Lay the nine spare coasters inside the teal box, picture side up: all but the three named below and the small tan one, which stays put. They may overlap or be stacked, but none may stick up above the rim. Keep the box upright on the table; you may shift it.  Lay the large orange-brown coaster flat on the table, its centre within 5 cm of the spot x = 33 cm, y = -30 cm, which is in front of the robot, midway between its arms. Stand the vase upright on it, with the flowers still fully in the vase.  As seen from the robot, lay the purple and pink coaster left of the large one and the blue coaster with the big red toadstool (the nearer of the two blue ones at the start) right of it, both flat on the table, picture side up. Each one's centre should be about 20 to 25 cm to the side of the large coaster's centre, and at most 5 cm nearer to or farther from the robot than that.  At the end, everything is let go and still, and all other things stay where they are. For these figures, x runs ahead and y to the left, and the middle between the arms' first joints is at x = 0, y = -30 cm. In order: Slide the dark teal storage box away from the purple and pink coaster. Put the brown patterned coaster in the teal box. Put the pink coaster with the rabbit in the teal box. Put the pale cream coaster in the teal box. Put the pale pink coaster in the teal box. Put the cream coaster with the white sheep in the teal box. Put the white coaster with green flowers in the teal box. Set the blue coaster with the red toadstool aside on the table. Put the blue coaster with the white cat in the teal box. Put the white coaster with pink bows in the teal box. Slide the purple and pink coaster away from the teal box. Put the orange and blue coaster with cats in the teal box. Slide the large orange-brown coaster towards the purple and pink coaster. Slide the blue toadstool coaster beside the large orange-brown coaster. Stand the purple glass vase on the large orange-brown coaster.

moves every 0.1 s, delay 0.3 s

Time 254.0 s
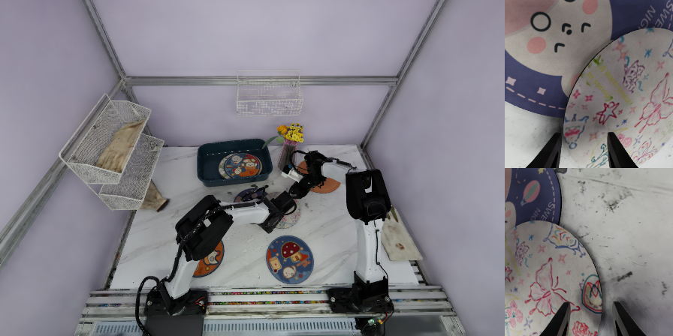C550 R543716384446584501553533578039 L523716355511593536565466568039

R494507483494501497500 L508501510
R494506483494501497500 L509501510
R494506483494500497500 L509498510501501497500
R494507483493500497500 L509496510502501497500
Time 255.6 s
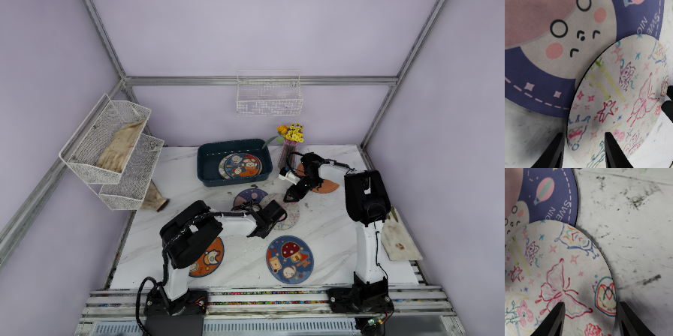C550 R541716381447584497554537576049 L519716353524584549559447561033

R499504496494499503500 L527469529522500477489
R500502498495499502500 L525464527521500479491
R507496506 L520459523519500482485
R510489509 L518456520517500483488
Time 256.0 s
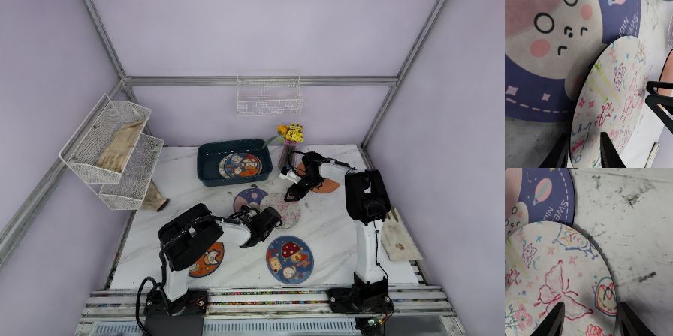C550 R541716381445584496554539575050 L522715354535572560551432552025

R514477509499500500500 L515457517515501486484
R517466508501501499500 L509466510510502491489
R518468513505502499500 L503482504505502496500
R527467515512507495491 L500490501
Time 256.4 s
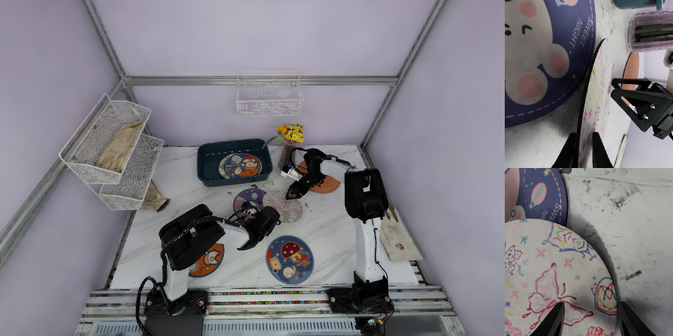C550 R543714382445583491554544572050 L527704360545552573535415539005

R535464517518511492491 L500484501
R536464520521512492492 L495471507501503500500
R532465527523511492500 L491460514502505499499
R523474531520508494500 L494461515503504498499
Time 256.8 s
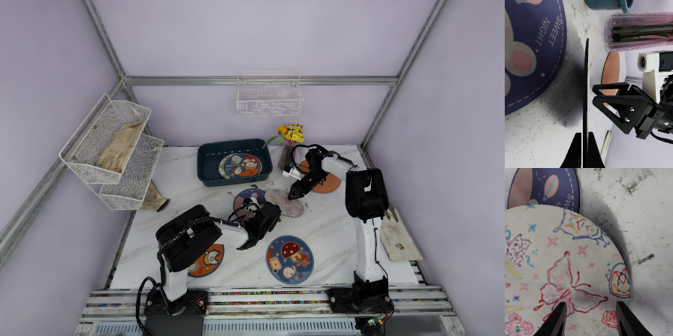C550 R547711378446583487556547568042 L528700361546549574533413537002

R518483529517506495500 L496457519504505497499
R515486527514505495500 L498459517503507497499
R515486526514505496500 L497460517503508497499
R514485526514504496500 L496459518504507496499
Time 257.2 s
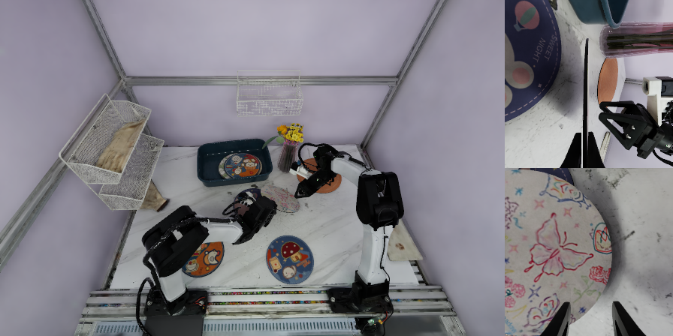C550 R551705378449586496562540568039 L523694364546551573535414538002

R514485526514504496500 L500464513504507496499
R512485523513503497500 L503467511504506496499
R508487518511502498500 L504467510505506495499
R503491512507501499500 L503467510505505495499
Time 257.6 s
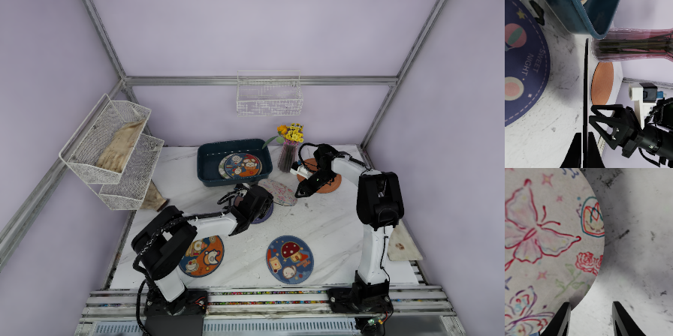C550 R553705380451587499564537568039 L520688368548553570538415537002

R500497506503500500500 L503467511506504495499
R499501502 L503467511506504495499
R498501500 L503466511506504494499
L502466511506504494499
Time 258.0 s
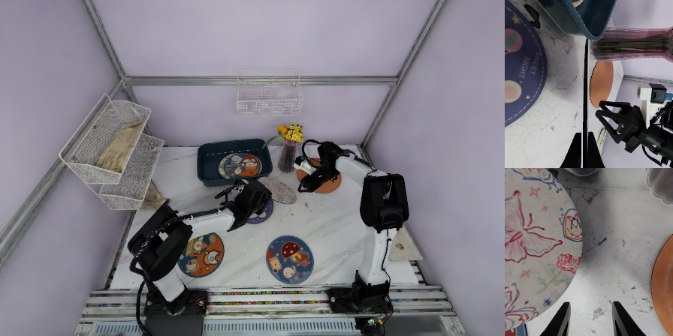C550 R555701384453588508566529569039 L519686369550554568539416538002

L503467510507503494499
L505469509507503494499
L506471508507503495499
L506472508507502495499
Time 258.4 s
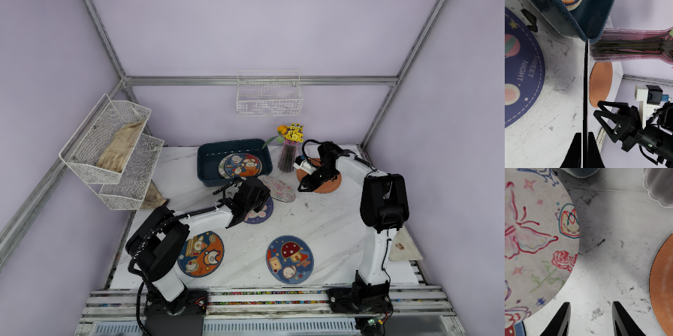C550 R555701384453588509566529569039 L518684371551554567540416538002

L505472508507502494499
L505472508507502494499
L505474508507501495499
L505478506506501495499
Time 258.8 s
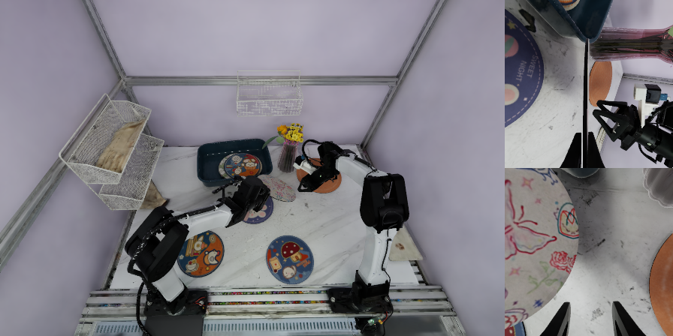C550 R555701384453588509566529569039 L518683371552554566540416537002

R500502499 L504487503504501497499
R500502499 L501496501
R500502499
R499502499 L499503500
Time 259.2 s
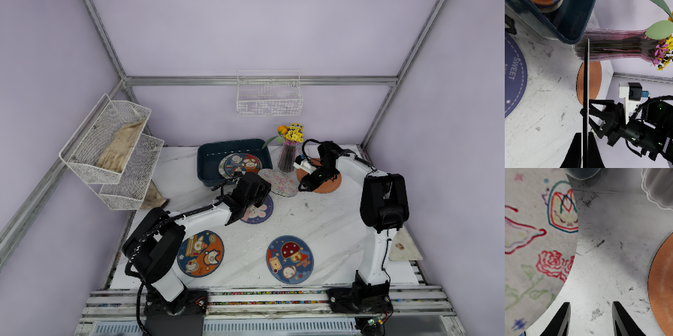C550 R555701384453588509566528570039 L519677373554548569537413532002

R499503499 L499503500
R499502499 L499503500
L499503500
L499503499
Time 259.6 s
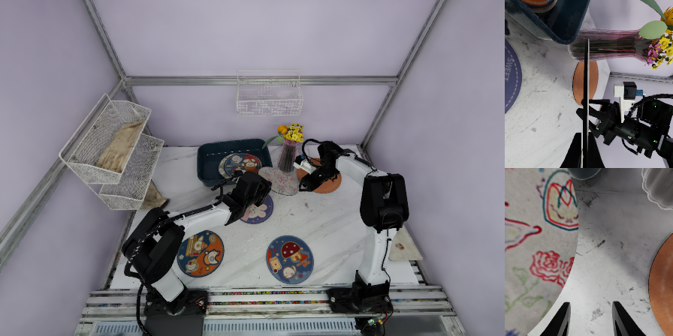C550 R555701384452588509566529569039 L519676373555547569536412531002

L500503499
L500503499
L500503499
L495503506499502500499
L490503512499503500499
L482502523499506500499
L479502530500509501499
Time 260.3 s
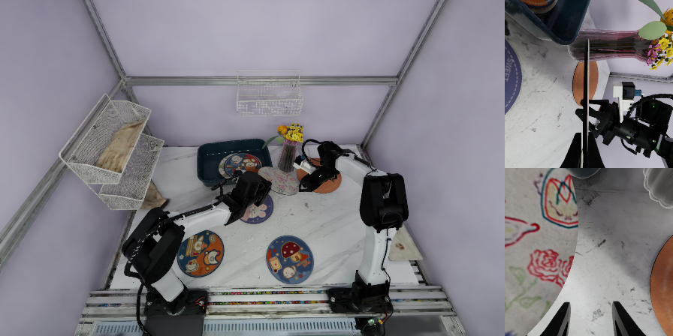C550 R555701384452588508566529569039 L519676373555547569536412531002

L481502532499512501499
L484507531498514502499
L486511527497516502499
L485513526496516502499
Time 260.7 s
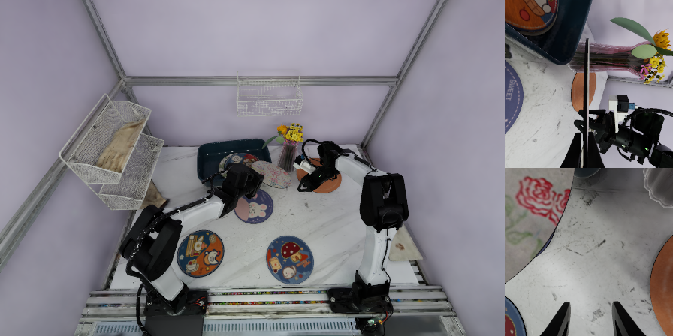C550 R555701384452588508566529569039 L510673384558545568536411528002

L492513516496514502499
L491513516496514501499
L490512518496514501499
L485512525496515501499
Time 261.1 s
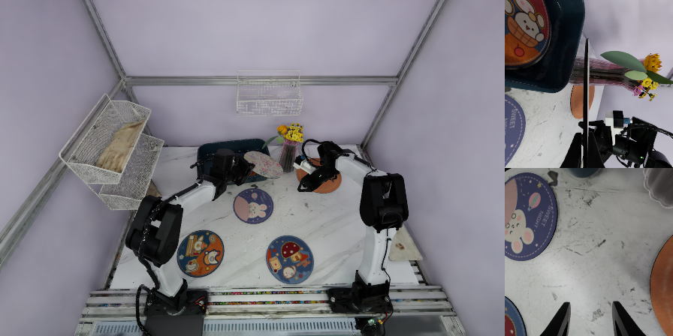C550 R555701384452588508566529569039 L502673396563545563539411524002

L487513519496511501499
L487515517496512501499
L488516517495514501499
L485514525495515501499
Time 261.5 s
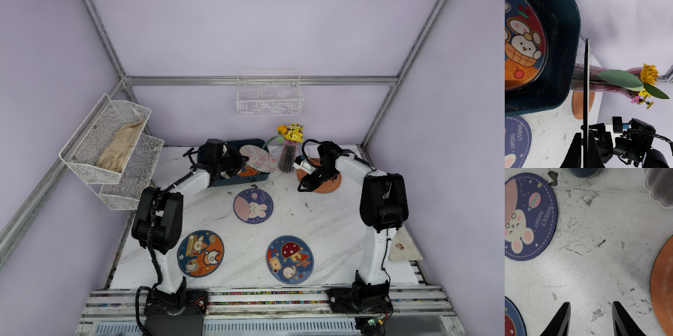C550 R555701384452588508566529569039 L497672403568544558541411520002

L487515517495512500499
L485518515494512500499
L486519514492513500499
L484518523493515500499
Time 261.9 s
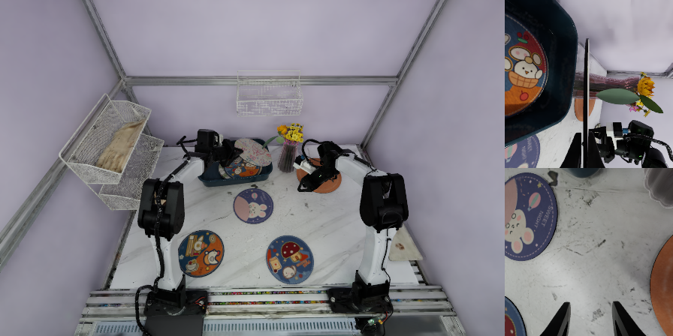C550 R555701384452588508566529569039 L489671415573544552543411514002

L487519513493511500499
L487531508491511500499
L490540505490511499499
L496551505492510498499
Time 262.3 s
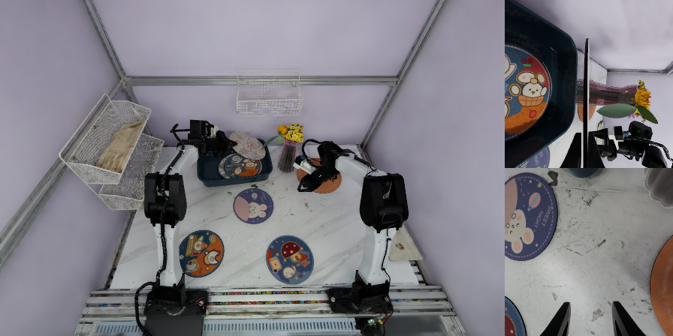C550 R555701384452588508566529569039 L484671423577544546545411509002

L499563497491507498499
L501554490490505498499
L504546492493504498499
L505541495496504498499
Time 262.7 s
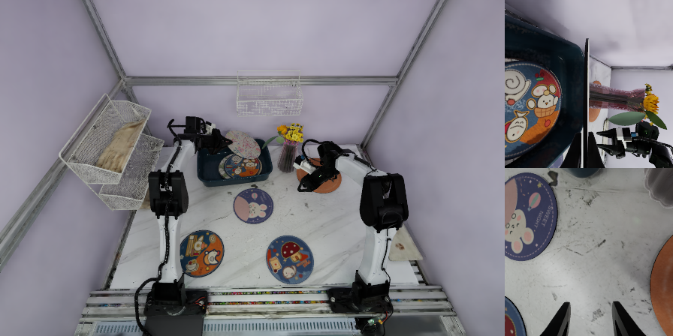C550 R555701384452588508566529569039 L480677429579545541547412507002

L504539495496503499514
L503540495495503499507
L502536495494502501519
L501533494494502502512
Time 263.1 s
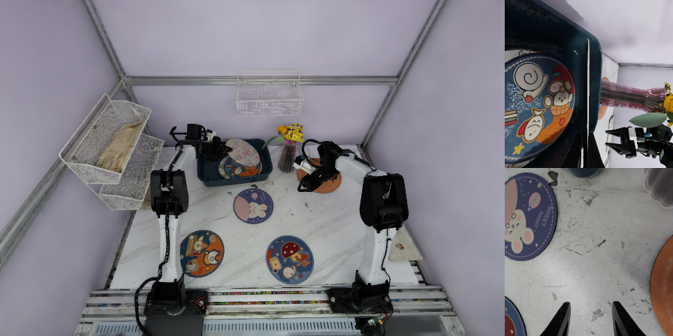C550 R555701384452588508566529569039 L479686427580547538547412509003

L498536492493502506521
L495540491491501509513
L491549490489500514514
L489553489488500518508
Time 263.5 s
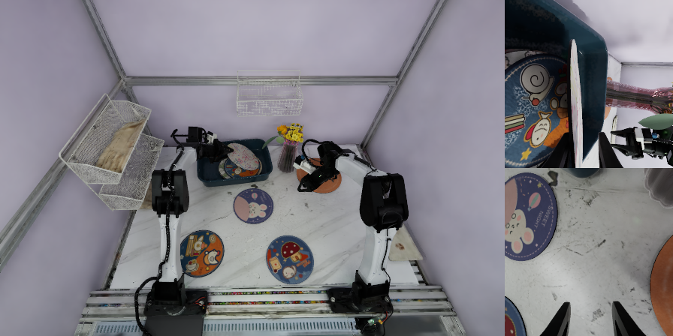C550 R555701384452588508566529569039 L479690427580547537549413507026

L486551488488500520507
L485548486488500521500
L484541485488500520500
L485534485488500519500
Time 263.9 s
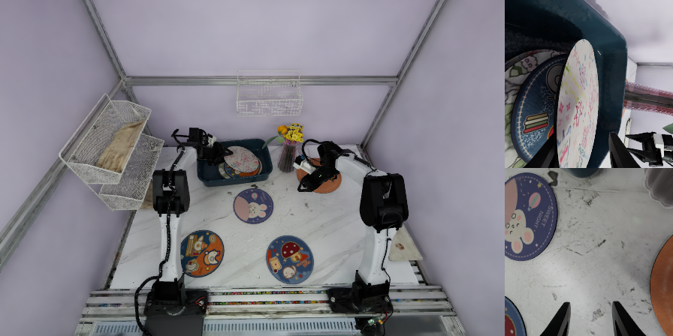C550 R555701384452588508566529569039 L476696427573558537559420510043

L487520484488501516500
L490508483488501513500
L495491478489501506495
L499481473490501501495
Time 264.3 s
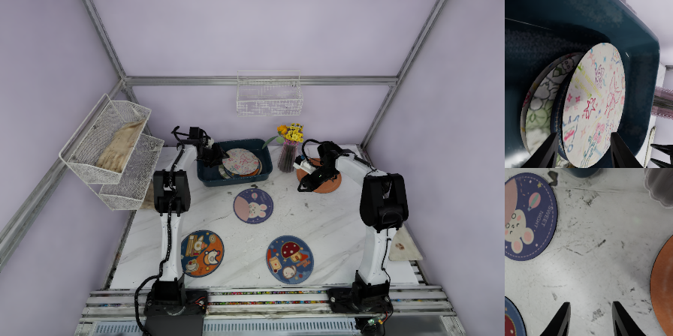C550 R555701384452588508566529569039 L470700427559573536574434513045

L501483471490501498495
L503474474493501496500
L505476480495501496500
L505486484495501497500
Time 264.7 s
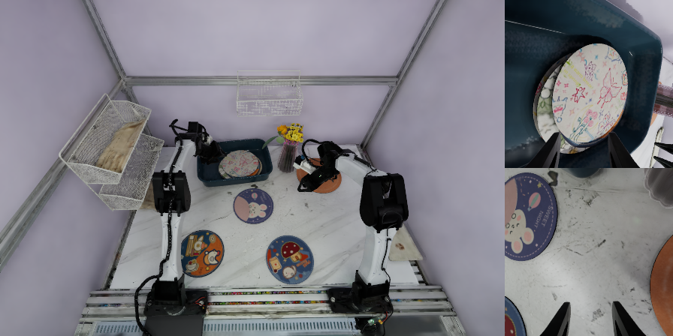C550 R555701384452588508566529569039 L468696424556577532577438516040

L503498486494501497500
L503503487493501498500
L503502488494501498500
L503502489494501498500
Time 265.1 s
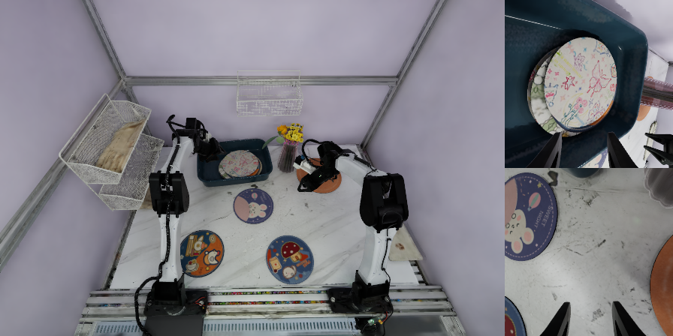C550 R555701384452588508566529569039 L469689422557575533576436515039

L502501492496500498500
L502500495
L501500497
L500500498
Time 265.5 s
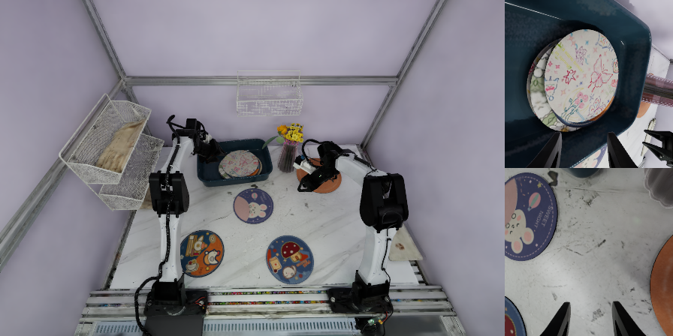C550 R555701384452588508566529569039 L469690419558576529575436517039

hold
L500498499
L500498500
L500498500
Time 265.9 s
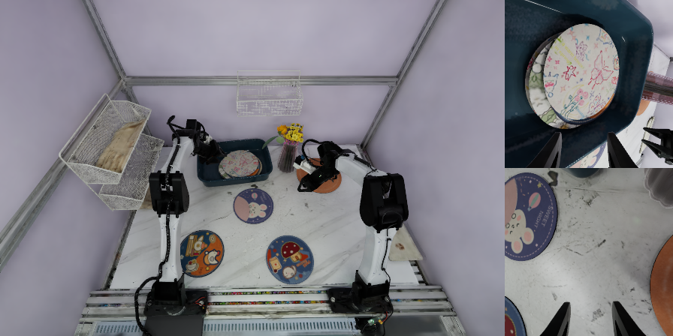C550 R555701384452588508566529569039 L469690419559576528575436517039

L500498502
L500499502
L500500502
hold
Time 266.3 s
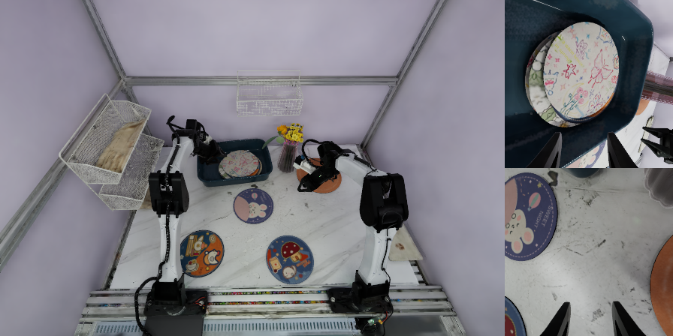C550 R555701384452588508566529569039 L469690418559576528574436518039

hold
hold
hold
hold
R507500497501503499500 L506500494500501504500
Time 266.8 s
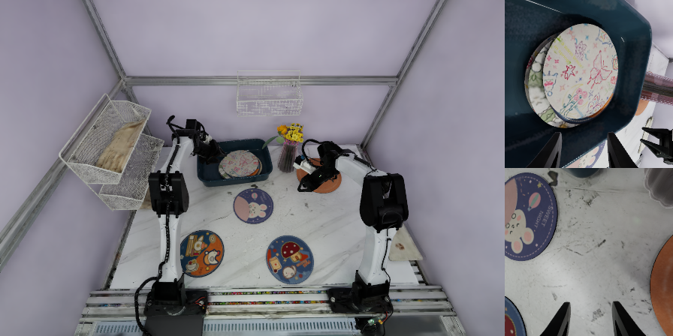C550 R555701384452588508566529569039 L469689419559576529574436518039

R513499495502506499500 L513499488501501507500
R523497490504511497500 L522499480503501513510
R531487491508515496500 L531496476505501517510
R531479497512515495500 L532495480506501517506
R531478500513516495500 L530497483508500518508
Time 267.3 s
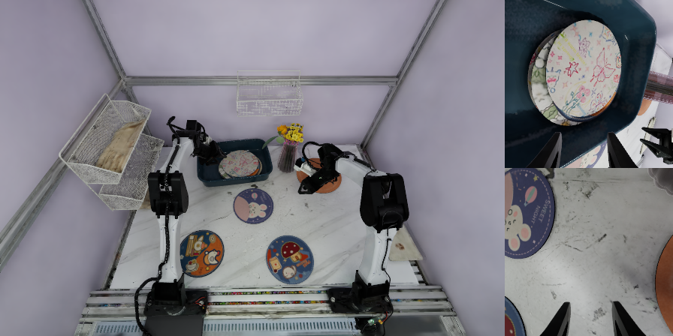C550 R556705382453588507568531567039 L470690416556578528576438519041

R532483500512516494500 L525503483507498520507
R532488497510516494500 L520508483505497519500
R534488497510517494500 L520508484506496520508
R535487497511517494500 L523508482507497520508
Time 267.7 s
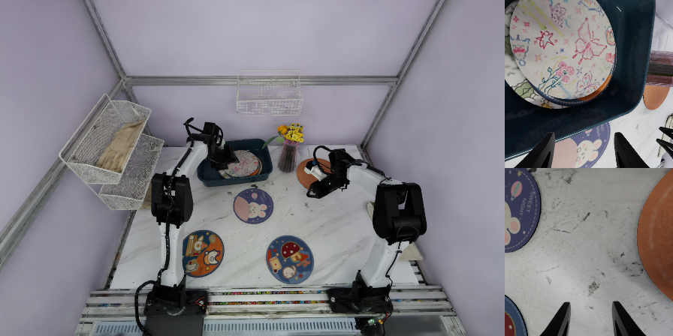C550 R565702377457589518578526558039 L483688406546584529585449512053

R533486497511516494500 L521508482506497520500
R534486497511516494500 L521508481506497520508
R534486497511517493500 L520509482507496520508
R533487497510516494500 L517511481506496520500
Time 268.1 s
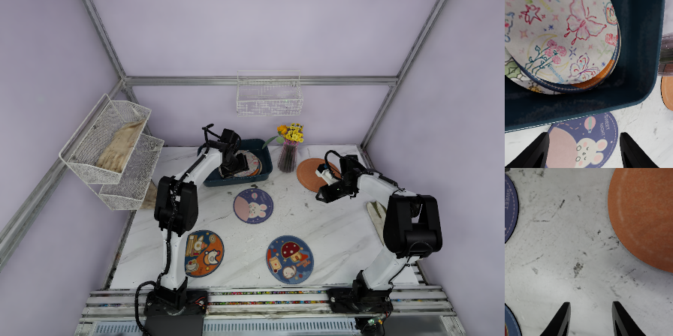C550 R574701373465589528587520546039 L492690398531589532593465509062

R534487496510517493500 L519512480506496520508
R535487496511517493500 L519513480507496521508
R535487495510517493500 L516516479506496521500
R536487495510517493500 L516522477505496523507
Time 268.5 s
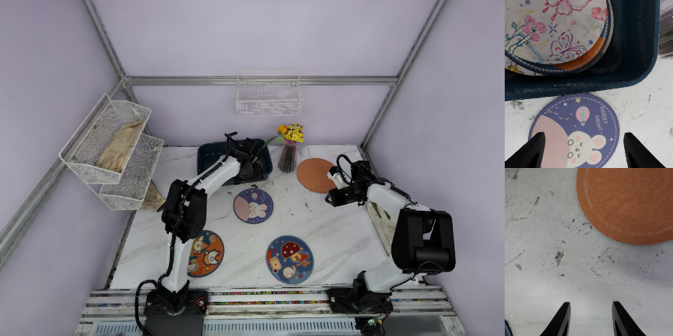C550 R585699369475589539594513531039 L504692389515591538598481505074

R535486497510516493500 L514528478503496524507
R533488496510515493500 L512532480503496523500
R525489499508512494500 L506528487502496519500
R520490500508509495500 L499527491502495517500
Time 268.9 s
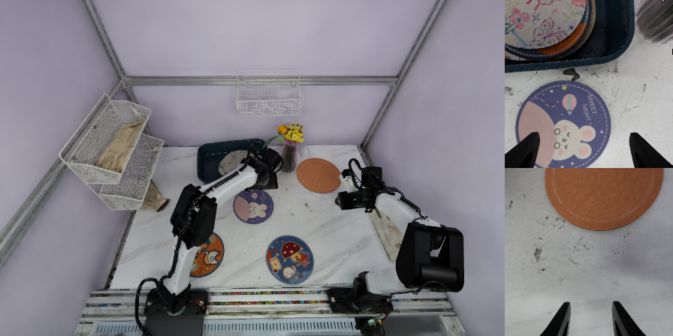C550 R593698365484588545598508518039 L513692382504590544600493503082

R517490502507508495500 L498524496502496514500
R516491501507507495500 L498525498502496513500
R514490502506506496500 L497526497502497513500
R513490503506506496500 L500524496501498512500
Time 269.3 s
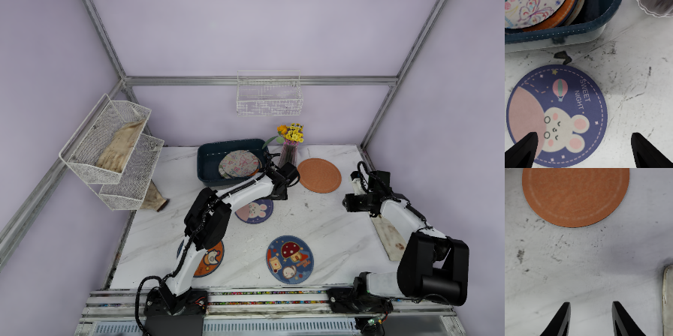C550 R599697363492586550600504508039 L519698376493589546600506504084

R511491503506505496500 L499520496501499510500
R509491503506504496500 L497520499501499509500
R508491503505503496500 L494520501501499508500
R508491504505503496500 L494523501501499508500
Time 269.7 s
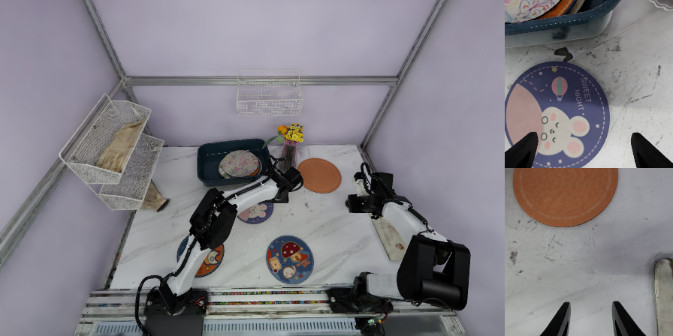C550 R601696362495586551600503504039 L520702375488588546599511506084

R508491504505503497500 L494527500500499508500
R508491505505502497500 L493527499499499509500
R506492504505502497500 L492526498499499509500
R503495503503501498500 L492523498499499509500
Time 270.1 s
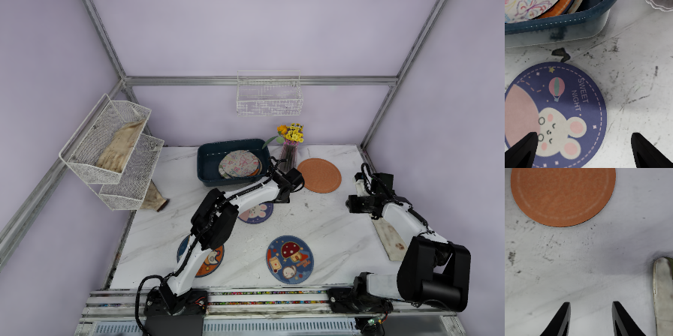C550 R602696362496585552600502503039 L520702375488587548599510506084

R501498501 L492521498500499509500
L492521498500499509500
L492521498499499509500
L493519498499499508500
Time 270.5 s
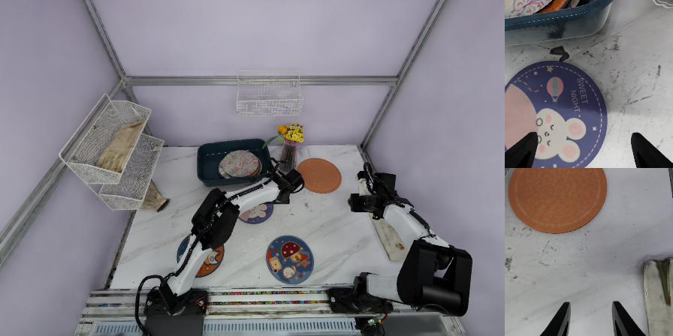C550 R604694363499583555600500502039 L520703375488587547599510506084

L495512498499500505500
L497503498
L498497499
L499497500
